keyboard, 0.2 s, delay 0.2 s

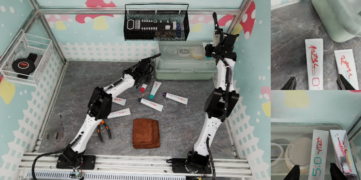R 451 691 770, 2 51 86, 100 -3 -1, 47. L 69 888 695, 27 77 58, 92 -2 -39, 55. Camera 970, 0 83 56, 100 0 0

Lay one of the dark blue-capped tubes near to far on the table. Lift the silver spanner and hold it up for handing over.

R> a2 r13 s18 k2 j1 L> a19 r7 s10 e5 j1
